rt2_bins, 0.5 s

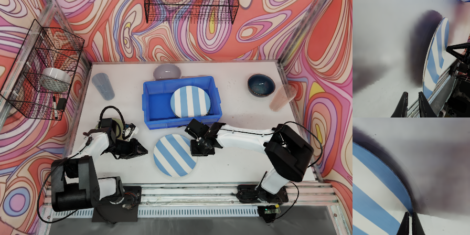R 177 -41 20, 3 20 -98, 4 -98 -19, 3. L 171 196 56, 4 -72 -69, 2 -69 72, 16. Camera -113 47 896, 48 1 -88, -1 -100 -1

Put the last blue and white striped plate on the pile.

0 128 128 128 128 128 128 248 129 129 128 127 128 128 209
